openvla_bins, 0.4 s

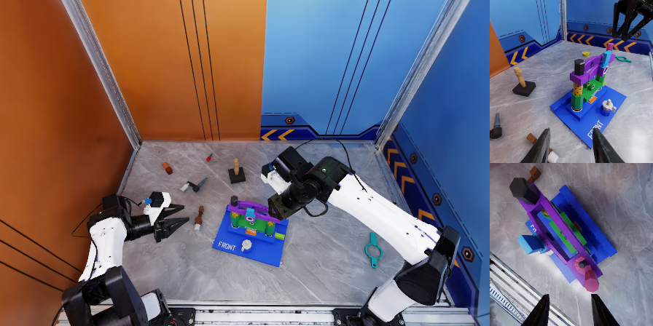R 94 134 733, -30 45 84, 80 -36 48, 38. L -187 152 755, 86 -18 48, 46 67 -58, 44. Camera 872, -1 -66 -75

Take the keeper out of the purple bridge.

125 128 125 161 66 119 107 128 128 128 128 128 128 122
